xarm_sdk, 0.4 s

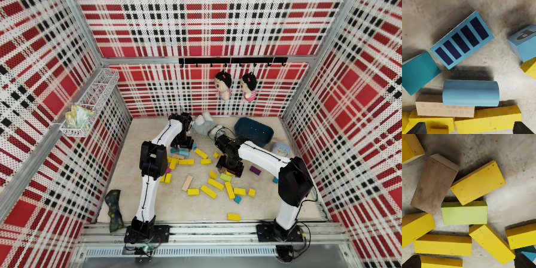R 269 -90 90, -1 2 -100, -46 -89 -2, 78. L 430 160 69, -1 0 -100, -16 -99 0, 74. Camera -119 52 888, 63 0 -78, 0 -100 -1
right.set_servo_cartesian([269.2, -90.0, 90.3, -179.0, 0.9, -27.6])
right.set_gripper_position(737)
left.set_servo_cartesian([430.4, 160.1, 69.1, 179.8, 0.5, -9.4])
left.set_gripper_position(694)

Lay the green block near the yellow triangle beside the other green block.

right.set_servo_cartesian([271.3, -89.6, 67.6, -179.9, 0.2, -26.1])
right.set_gripper_position(738)
left.set_servo_cartesian([430.3, 160.2, 68.9, 179.8, 0.6, -9.4])
left.set_gripper_position(703)
